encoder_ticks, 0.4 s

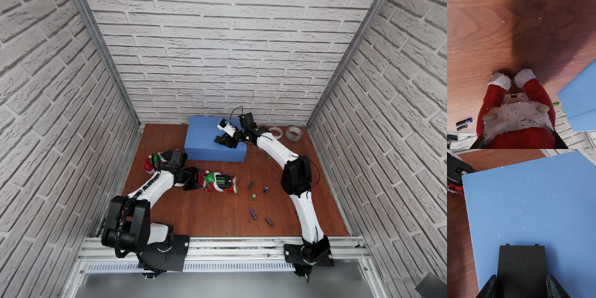R joints 31 140 129 -33 -32 -28, 493 100 150, 24 76 -60, 95 -30 1, 46. L joints -6 75 41 -31 30 -107, 267 188 91, 30 -54 -79, 95 15 26, 48. Camera -135 83 886, 61 1 -79, 7 -100 4
2405,3640,3514,1669,1687,1724,46,1977,2898,2509,1692,2386,830,48

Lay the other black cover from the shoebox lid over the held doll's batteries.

2405,3643,3547,1636,1681,1723,42,1977,2898,2509,1692,2386,830,37
